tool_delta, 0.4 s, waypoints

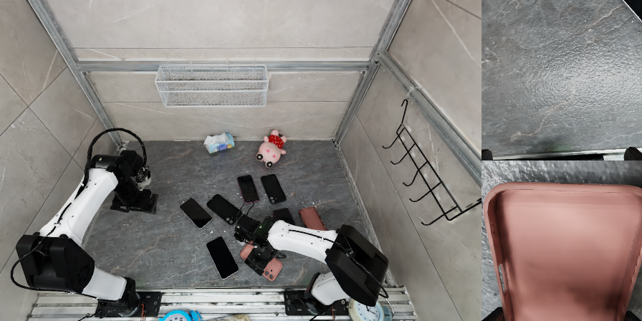R 79 864 251, 2 100 -1, 61 0 79, 74. L -345 718 370, -1 100 -2, 100 1 -9, 91. Camera 888, 0 77 64, 100 0 0

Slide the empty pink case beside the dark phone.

R532501488500501533495 L500500500500500499501
